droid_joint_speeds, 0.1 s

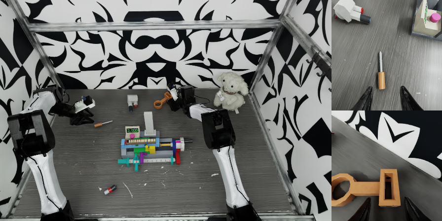R joints 15 151 113 5 -16 -16, 647 -88 27, 71 47 -52, 60 -80 10, 49. L joints 17 133 111 -65 43 88, 470 316 89, 19 -65 -74, -96 -28 -1, 37. Camera -130 -47 861, 64 -1 -77, -1 -100 0

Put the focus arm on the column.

[0.00, 0.00, 0.00, 0.01, 0.00, 0.00, 0.47, 0.06, 0.08, 0.00, 0.09, 0.00, 0.01, 0.58]
